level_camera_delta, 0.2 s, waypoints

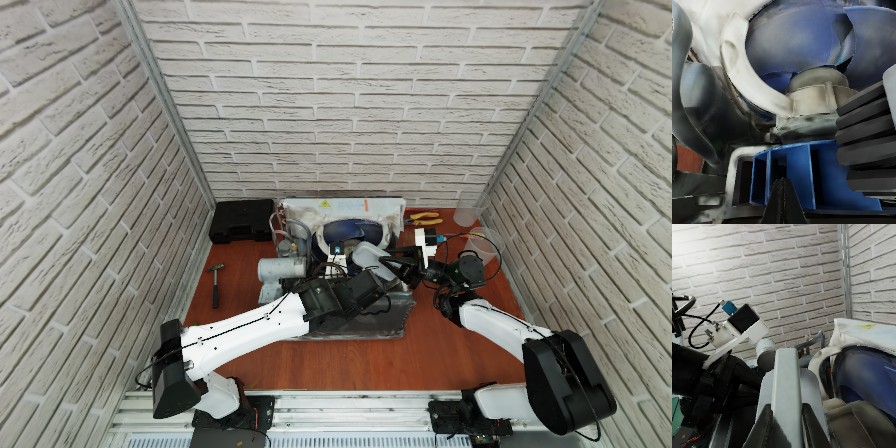R 129 558 383, -96 -18 21, 18 19 97, 16. L 8 617 361, -2 60 80, 100 2 1, 0. Camera 861, 1 75 66, 100 -2 0

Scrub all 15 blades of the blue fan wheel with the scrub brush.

R510510498499499499484 L505508497496503500500
